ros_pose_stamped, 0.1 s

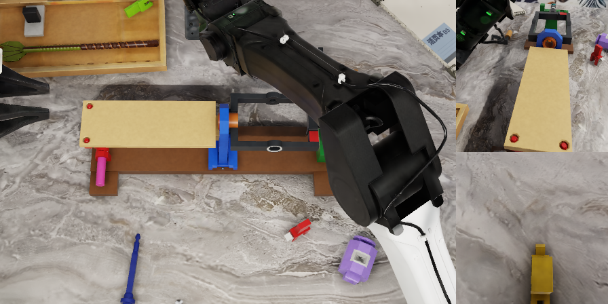R 550 -8 44, 70 1 -71, 2 -100 0, 36. L 321 215 165, 13 -96 -26, -99 -14 1, 28. Camera -4 -6 834, 36 -2 -93, 1 -100 3
right_pose: {position: {x: 0.5497, y: -0.0076, z: 0.0445}, orientation: {x: -0.925, y: -0.008, z: -0.380, w: 0.004}}
right_gripper: {position: 0.0363}
left_pose: {position: {x: 0.3211, y: 0.2148, z: 0.1647}, orientation: {x: 0.601, y: -0.519, z: 0.457, w: 0.401}}
left_gripper: {position: 0.0275}

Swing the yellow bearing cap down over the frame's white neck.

right_pose: {position: {x: 0.5639, y: -0.0093, z: 0.0340}, orientation: {x: -0.924, y: -0.009, z: -0.382, w: 0.005}}
right_gripper: {position: 0.0370}
left_pose: {position: {x: 0.3211, y: 0.2148, z: 0.1648}, orientation: {x: 0.600, y: -0.519, z: 0.458, w: 0.401}}
left_gripper: {position: 0.0279}
